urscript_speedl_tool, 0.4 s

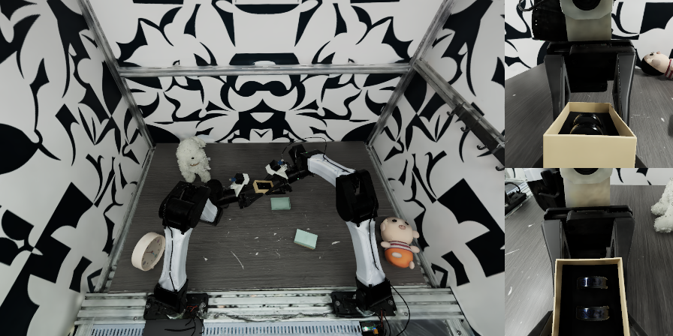R 61 779 524, -88 40 -26, -25 8 97, 53. L 27 785 517, 96 1 28, 28 -4 -96, 46. Camera 886, 0 78 63, 100 0 0

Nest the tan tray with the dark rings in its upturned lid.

speedl(in_tool([0.000, 0.000, 0.000, 0.00, 0.00, 0.00]), a=5) # right
rq_move(130) # right
speedl(in_tool([0.000, 0.002, 0.000, -0.01, 0.00, 0.00]), a=5) # left
rq_move(131) # left
